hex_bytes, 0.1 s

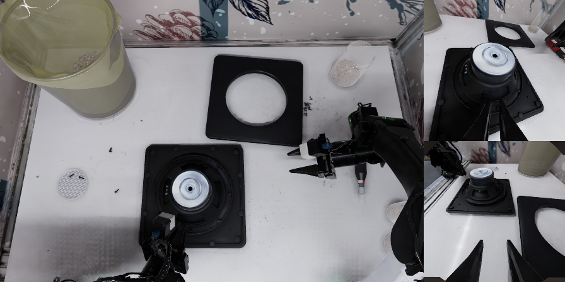R 196 751 187, -88 48 -5, -6 0 100, 41. L -84 757 29, 33 53 78, 94 -21 -26, 15. Camera 848, -1 95 31, 100 1 0

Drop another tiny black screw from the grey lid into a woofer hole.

80080080080080080092C84C79E7EA80D806727D9F
